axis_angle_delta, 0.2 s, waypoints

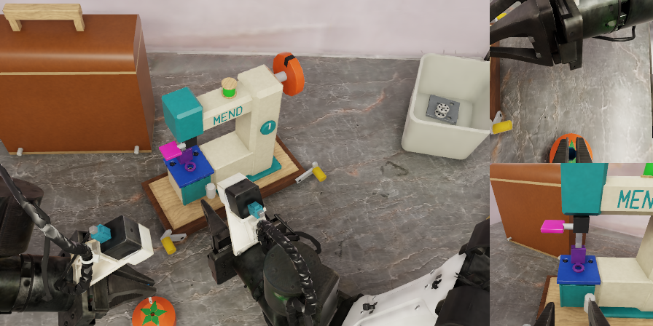R 298 11 140, 85 51 -9, 52 -86 1, 26. L 184 96 138, 19 -80 -57, -97 -25 3, 5. Camera -29 0 681, 59 -4 -81, -2 -100 4

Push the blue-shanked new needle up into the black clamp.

right position: 0.0 0.0 0.0; rotation: 0.68 -0.66 -0.32 0.1; gripper: 2.6
left position: 0.3 -0.1 0.8; rotation: -0.22 -0.97 0.07 0.7; gripper: 0.0
